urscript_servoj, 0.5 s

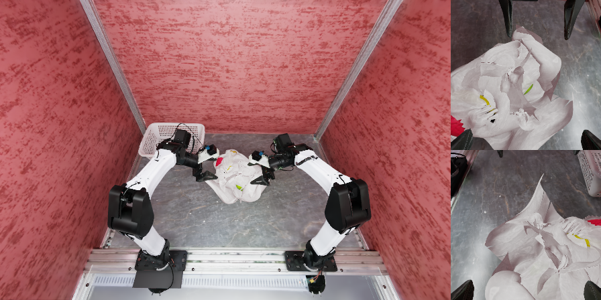R joints 17 99 79 -52 -53 -66, 314 -71 196, -4 81 -58, 100 4 -1, 90. L joints -12 93 78 -52 52 61, 320 98 223, 6 -82 -57, -100 -9 1, 90. Camera -125 56 883, 64 -1 -77, 0 -100 1
servoj([0.2941, 1.7247, 1.3828, -0.9020, -0.9247, -1.1563]) # right
rq_move(2) # right
servoj([-0.2095, 1.6294, 1.3693, -0.9080, 0.9080, 1.0620]) # left
rq_move(3) # left

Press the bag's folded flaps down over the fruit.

servoj([0.1978, 1.2820, 1.0459, -0.6845, -0.7724, -0.7195]) # right
rq_move(1) # right
rq_move(0) # left
